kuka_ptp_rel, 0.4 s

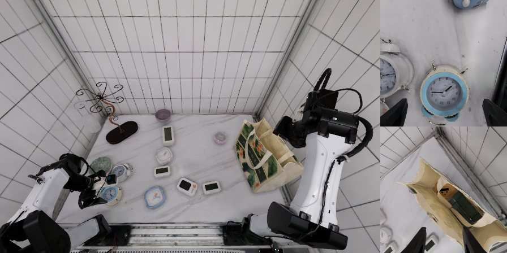R joints -24 85 114 -86 -6 15, 293 -415 349, 53 -12 -84, -54 -82 -22, 45. L joints 28 70 47 -73 19 107, 160 327 93, 6 -34 -94, -98 -20 1, 91. Camera -54 -59 800, 65 0 -76, 0 -100 0

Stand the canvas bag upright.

R: PTP_REL {A1 -5.93, A2 3.52, A3 0.77, A4 0.23, A5 -7.41, A6 -20.68}
R: GRIP(34.5)
L: GRIP(92.6)
